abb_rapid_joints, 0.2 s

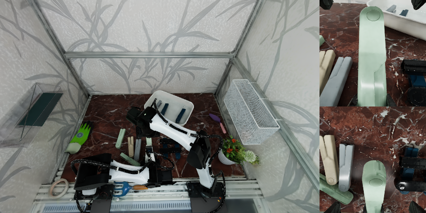R joints 55 115 113 -81 9 49, 254 13 185, 20 2 -98, 9 -100 0, 74. L joints -85 108 62 -43 -67 -91, 182 6 105, 91 8 -40, 10 -99 2, 28. Camera -108 -38 891, 63 -2 -78, -2 -100 1
T_ROB_R: MoveAbsJ [55.4,114.6,113.0,-80.6,9.1,49.3], vmax, fine, tool0;
T_ROB_R: g_MoveTo 74.1;
T_ROB_L: MoveAbsJ [-84.7,107.7,61.7,-43.4,-66.5,-91.3], vmax, fine, tool0;
T_ROB_L: g_MoveTo 28.1;

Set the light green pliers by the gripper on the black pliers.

T_ROB_R: MoveAbsJ [55.6,115.0,113.6,-80.9,9.8,49.7], vmax, fine, tool0;
T_ROB_R: g_MoveTo 74.4;
T_ROB_L: MoveAbsJ [-84.7,108.0,61.4,-44.8,-67.0,-91.5], vmax, fine, tool0;
T_ROB_L: g_MoveTo 0.0;
